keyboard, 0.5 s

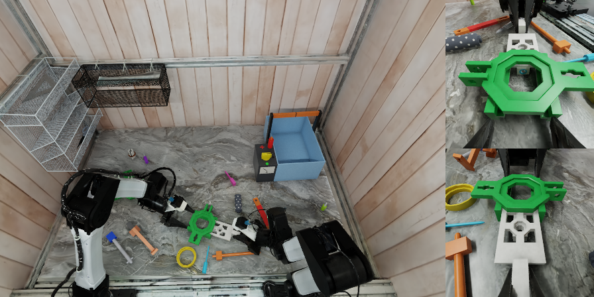R 26 879 312, -82 50 27, 32 0 95, 14. L -157 883 377, 86 43 -29, -32 0 -95, 61. Camera 903, -2 78 63, 100 3 0

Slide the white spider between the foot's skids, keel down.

R> a13 w4 x14 L> x1
